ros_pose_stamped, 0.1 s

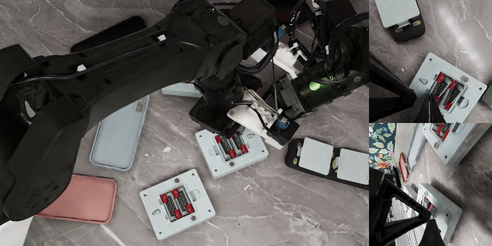R 272 -77 53, -25 81 -53, 37 -42 -82, 0. L 255 -50 51, -20 -28 -94, -79 61 -1, 5. Camera 11 13 723, 35 3 -94, 1 -100 -3
right_pose: {position: {x: 0.2717, y: -0.0774, z: 0.0531}, orientation: {x: -0.844, y: -0.232, z: 0.018, w: 0.484}}
right_gripper: {position: 0.0000}
left_pose: {position: {x: 0.2554, y: -0.0497, z: 0.0512}, orientation: {x: 0.436, y: -0.883, z: 0.083, w: 0.155}}
left_gripper: {position: 0.0046}

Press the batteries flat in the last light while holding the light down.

right_pose: {position: {x: 0.2714, y: -0.0774, z: 0.0529}, orientation: {x: -0.843, y: -0.232, z: 0.019, w: 0.485}}
left_pose: {position: {x: 0.2552, y: -0.0495, z: 0.0530}, orientation: {x: 0.435, y: -0.883, z: 0.085, w: 0.153}}
left_gripper: {position: 0.0032}
